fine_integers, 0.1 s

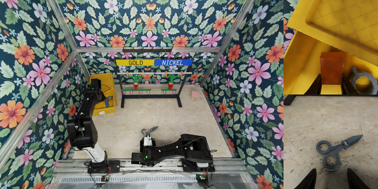R 157 23 54, 84 0 -54, 0 -100 1, 52. L 410 395 176, 41 31 -86, 57 -82 -2, 28. Camera -117 68 886, 63 -1 -77, -1 -100 0
15746,2252,5444,27488,101,15063,5210,41020,39490,17562,-27411,-8429,-7452,2843

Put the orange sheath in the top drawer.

15746,2253,5446,27480,110,15056,5299,40660,40059,18033,-27070,-8667,-8228,2306
